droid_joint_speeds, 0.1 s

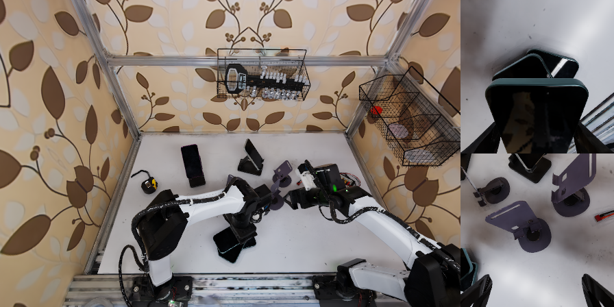R joints 18 67 44 -31 -11 4, 279 -174 128, 49 39 -78, 37 -90 -22, 93. L joints -59 102 75 -68 0 2, 164 45 76, -3 5 -100, -86 -50 0, 71. Camera -162 77 885, 65 -1 -76, -1 -100 0

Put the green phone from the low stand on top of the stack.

[0.00, 0.00, 0.00, 0.00, 0.00, 0.00, 0.00, -0.02, 0.00, -0.01, 0.00, -0.03, -0.03, 0.68]
